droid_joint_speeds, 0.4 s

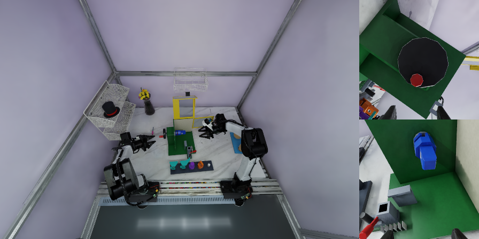R joints 8 109 71 -37 -68 -61, 343 -92 134, -5 93 -36, 98 -4 -21, 50. L joints 23 75 36 -21 69 -61, 288 256 150, 53 -79 -31, 57 6 82, 37. Camera -126 80 892, 62 -2 -78, -2 -100 1

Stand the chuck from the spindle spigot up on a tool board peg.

[0.13, 0.10, -0.31, 1.32, -0.16, 0.86, 0.48, 0.00, -0.01, 0.00, -0.01, 0.01, -0.01, 0.60]
